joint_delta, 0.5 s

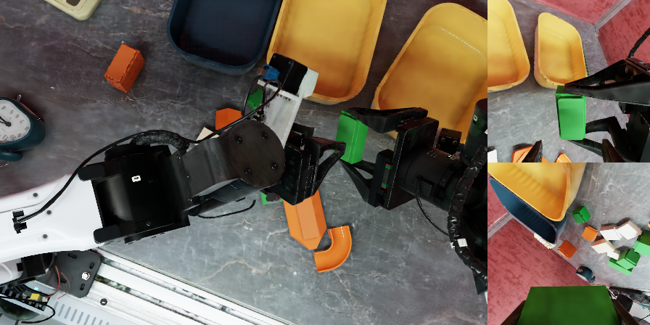R joints 21 85 65 -33 -37 93, 317 -78 188, 25 72 -64, -77 -26 -59, 63. L joints -52 83 60 -8 -6 -49, 289 -36 216, 61 -61 -51, -25 -75 61, 49. Camera 154 22 743, 14 4 -99, 36 -93 2

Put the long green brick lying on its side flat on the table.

R501498501519490514459 L501502499502495497501
